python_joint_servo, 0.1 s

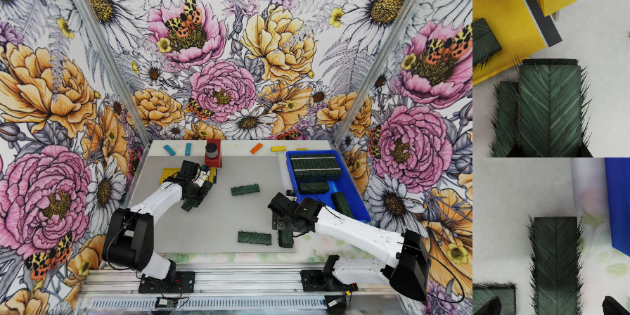R joints 51 72 53 -60 17 55, 183 -157 113, 34 -5 -94, -10 -99 1, 80. L joints -13 88 55 -31 6 12, 340 203 84, 40 -21 -89, -45 -89 1, 38. Camera -134 51 885, 65 -1 -76, -1 -100 0
right.servo_j([0.886, 1.259, 0.927, -1.050, 0.291, 0.956])
right.gripper.move(0.080)
left.servo_j([-0.223, 1.532, 0.961, -0.536, 0.110, 0.204])
left.gripper.move(0.038)

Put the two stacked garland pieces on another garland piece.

left.servo_j([-0.070, 1.523, 0.934, -0.520, 0.218, 0.417])
left.gripper.move(0.027)
